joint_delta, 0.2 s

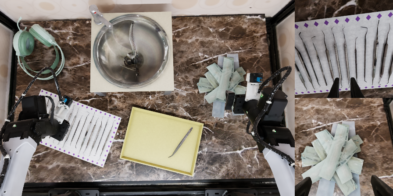R joints -5 89 54 -16 -3 -5, 401 -332 115, 63 0 -78, 1 -100 1, 94. L joints 8 94 61 -54 3 35, 288 338 75, 7 -4 -100, -45 -89 1, 16. Camera 282 2 885, 13 1 -99, -1 -100 -2

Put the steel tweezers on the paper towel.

L437474477506494423499
